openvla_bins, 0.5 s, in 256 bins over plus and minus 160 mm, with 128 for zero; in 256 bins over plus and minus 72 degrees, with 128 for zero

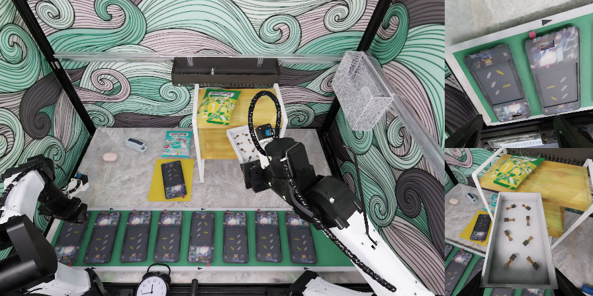R 89 38 645, -29 -25 93, 94 -26 22, 74. L -481 223 798, 0 66 75, 97 19 -17, 77. Camera 887, 1 -65 -76

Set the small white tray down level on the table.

33 159 169 128 108 104 90 128 128 128 128 128 128 211
